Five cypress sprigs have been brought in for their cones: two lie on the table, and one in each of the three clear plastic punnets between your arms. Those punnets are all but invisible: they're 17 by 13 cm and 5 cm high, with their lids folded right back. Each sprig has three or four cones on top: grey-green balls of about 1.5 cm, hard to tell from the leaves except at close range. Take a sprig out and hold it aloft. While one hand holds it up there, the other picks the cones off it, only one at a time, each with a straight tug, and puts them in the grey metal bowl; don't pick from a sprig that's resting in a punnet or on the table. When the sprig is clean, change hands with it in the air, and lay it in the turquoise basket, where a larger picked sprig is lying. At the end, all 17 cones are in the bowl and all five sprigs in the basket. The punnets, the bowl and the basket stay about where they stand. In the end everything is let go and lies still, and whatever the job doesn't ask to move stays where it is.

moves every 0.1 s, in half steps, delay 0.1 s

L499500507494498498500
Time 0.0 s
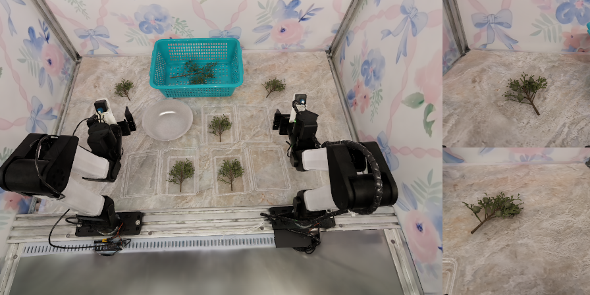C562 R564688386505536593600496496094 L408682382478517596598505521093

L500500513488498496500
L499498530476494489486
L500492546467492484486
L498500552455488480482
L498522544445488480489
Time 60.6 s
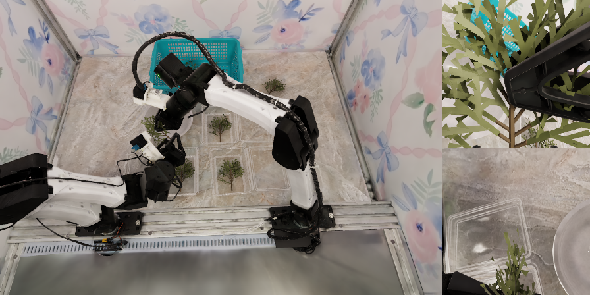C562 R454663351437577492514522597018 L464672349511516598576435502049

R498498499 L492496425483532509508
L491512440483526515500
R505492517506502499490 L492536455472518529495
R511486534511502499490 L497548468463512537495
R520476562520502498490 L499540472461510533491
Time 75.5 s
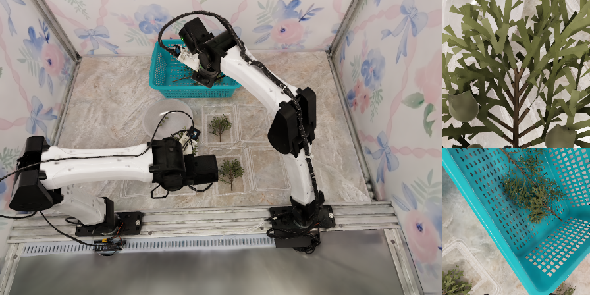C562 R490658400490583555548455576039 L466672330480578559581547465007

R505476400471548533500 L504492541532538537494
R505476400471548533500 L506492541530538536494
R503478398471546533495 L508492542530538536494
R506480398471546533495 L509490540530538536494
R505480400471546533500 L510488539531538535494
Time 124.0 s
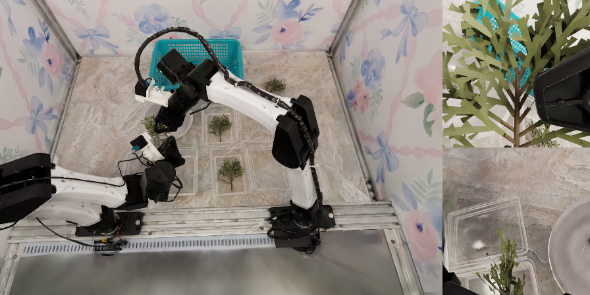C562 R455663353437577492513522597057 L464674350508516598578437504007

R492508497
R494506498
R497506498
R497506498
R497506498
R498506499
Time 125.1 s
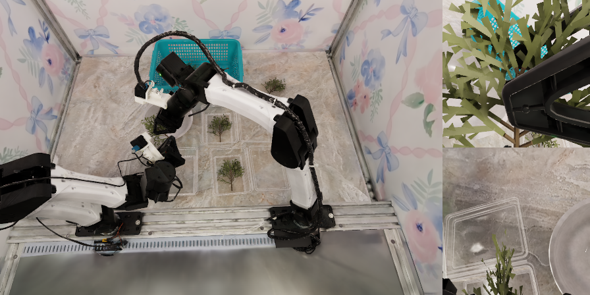C562 R454665353436577492514522597057 L464674350508517598578437504007

R501496496
R500494497
R500494497
R500494497
R501494498
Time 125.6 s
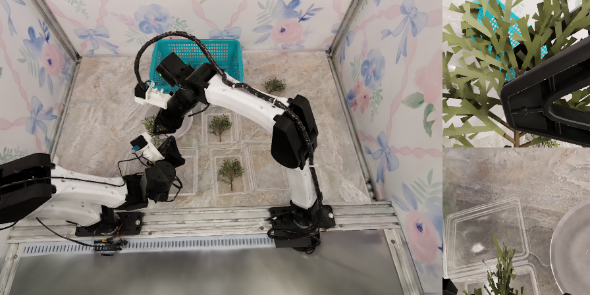C562 R454665353436577491514523596057 L464674350508517598578437504007

R501494498
R501496498
R501496498
R501496498
R501496498
R501496498
R500496500
R500496500
R502496501
R502496501502500501460
R500496500502500501460
R502496501502500501461
R503498510503504500481
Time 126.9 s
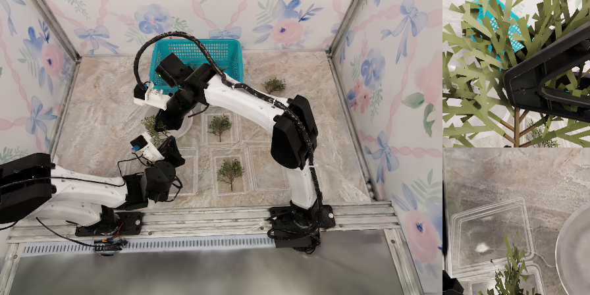C562 R453664352436576489513524596019 L463674350508517598578437504007

R503498510504502501483
R502498507504502501483
R502498507504502501483
R501498506 L500500500500500500539
R501498506 L500500500500500500539
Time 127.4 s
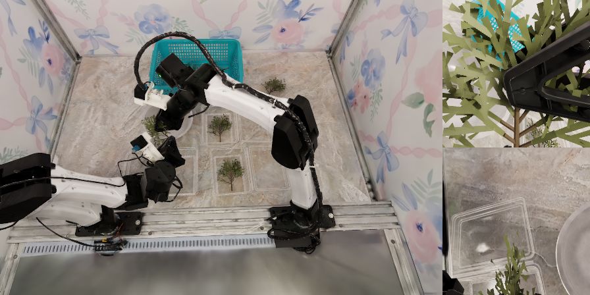C562 R453665352436576490513524596019 L464674350508517598578437504012

R499496504 L500500500500500500527
R498496499
R500496497
R498496496
R500496497 L498494486497506500505
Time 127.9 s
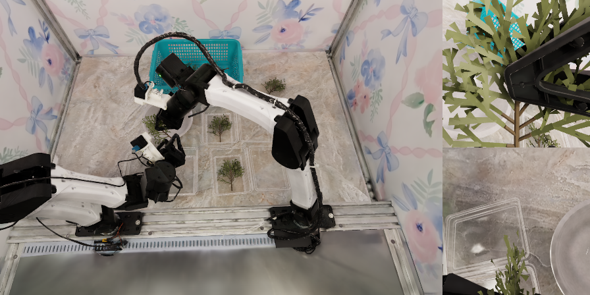C562 R454665353436576492514522597019 L464674350508517598578437504045

R498498496 L499490472494514501505
L495478448487526500511
L493476431480534502509
R506494512503500500490 L485484455466530511500
R511488529508500499490 L481492485454522520500
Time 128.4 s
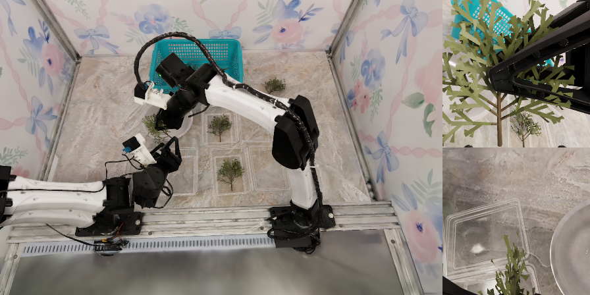C562 R454664353436576492514522597019 L463667342522519596574433496058

R521478554518500496490 L481502505456514524493
R529468576527502495490 L483518502460512522493
R533472587531504493490 L488524496465512518500
R537488590530504488490 L492512497470510512500
R538498588530504485490 L494494501473508505500
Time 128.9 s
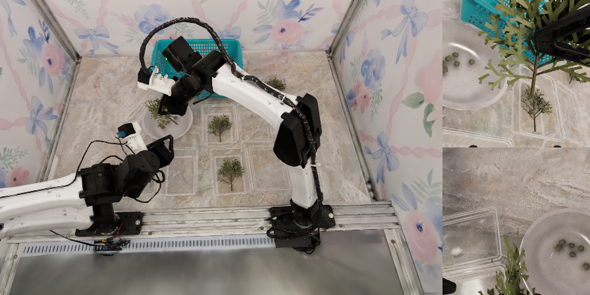C562 R457656363434575503514508599019 L460666343525541588580441505052

R537504592529504482490 L496488502476508501500
R527524567518504484490 L497492500482506501500
R527536569518504481490 L498490499483506502495
R530540575519504479490 L499488502483506502495
R534534593526506480490 L496482505482504501500
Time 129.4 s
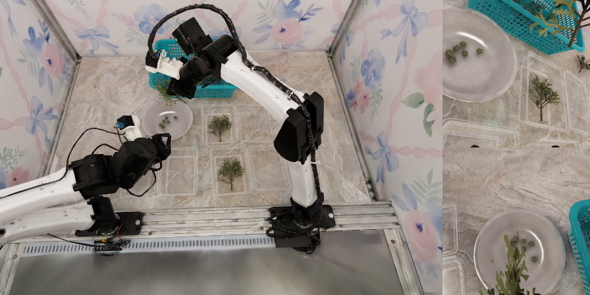C562 R463650377436574517515490598019 L459665344526552581582444510048

R541532603529508479490 L495478506482506501500
R543534605530510481490 L496478505480508502500
R537532605532508482490 L496480505479508504500
R533534607532508482490 L498480503479508504494
R533538610532510482490 L496482502479508504494
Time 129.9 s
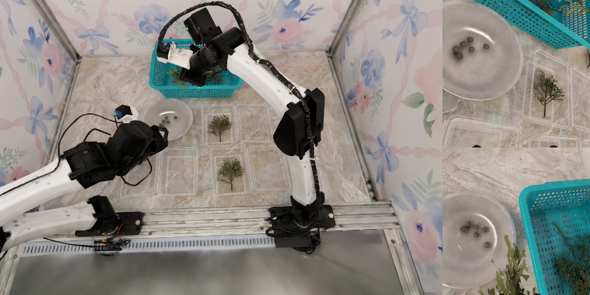C562 R471651392442575533517471594018 L458662347526562574583446516046

R533536610534510483490 L494482501480508502500
R535532611534510483490 L494482501480508502500
R535534611535510482490 L496480499480508502500
R535542611532510482490 L497480500482508504500
R536546612532510482490 L497482500482508504495
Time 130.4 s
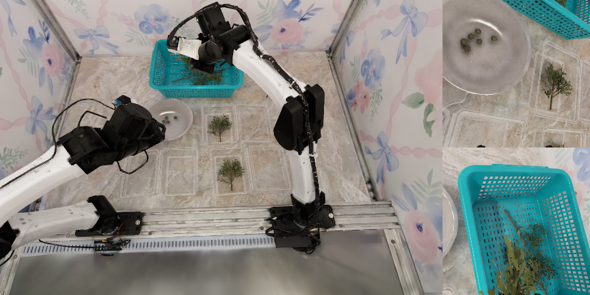C562 R479651410449570551518451585018 L456661349525572565585451521041

R538544611532510482490 L494482501483508502495
R539542609534512483490 L494480501483508502500
R538546611532512482490 L494480501484508500500
R536552610532512482490 L496480499486508502500
R538554611530512481490 L496482499486506502500
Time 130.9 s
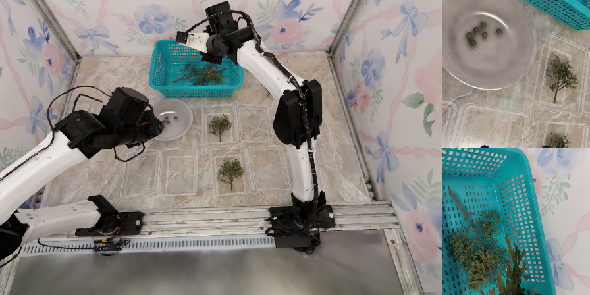C562 R486653427457561566517433572018 L455659350525579556586456524037

R535568601527510475490 L496482499486506502500
R531582593524510473490 L496482502487504500500
R526590584519510472490 L494482501489504501500
R518602568513510470490 L496484499490504500495
R514608554506510469490 L496484499490504500495
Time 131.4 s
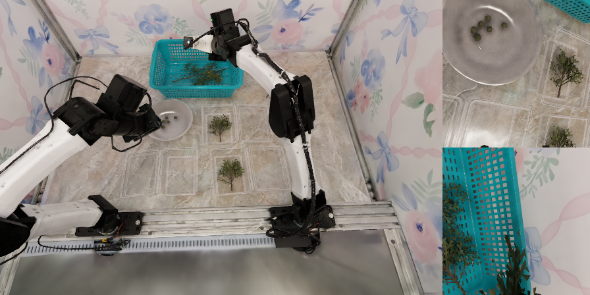C562 R491663441466556576509422562018 L454657351525584548587459526036

R512596543504510472490 L496484499492504501500
R508586535503510477490 L497484500493504499500
R507570531503510480490 L497484500493504499500
R505562529502510484490 L496484499493502499500
R501554524503508487490 L498484499
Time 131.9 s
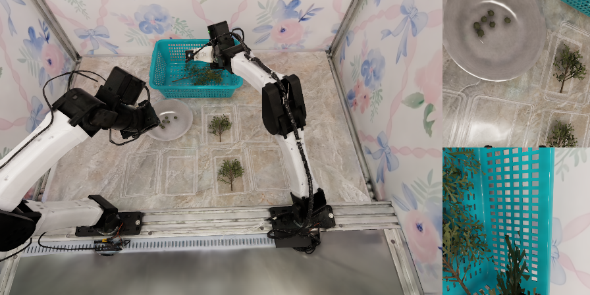C562 R494677446477560576499421562018 L454656352524587543588462527032

R499554517500508487490 L498486499
R497554513500506487490 L498486499
R496554515499506489490 L497486500498502499500
R496556512499506489490 L498486503
R499554512497506490490 L499488502
